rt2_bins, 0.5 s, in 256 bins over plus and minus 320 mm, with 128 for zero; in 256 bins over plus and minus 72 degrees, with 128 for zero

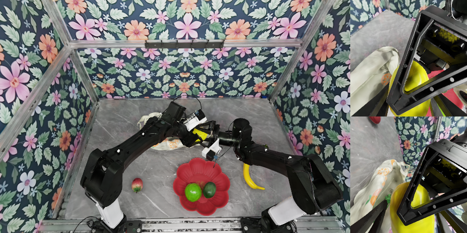R 338 -40 199, 32 93 -16, 13 12 98, 90. L 331 -33 198, 19 -73 -66, -92 -37 14, 63. Camera -115 69 882, 63 -1 -78, -2 -100 0

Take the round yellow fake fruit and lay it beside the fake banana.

0 128 128 128 128 128 128 70 128 128 128 128 128 128 100
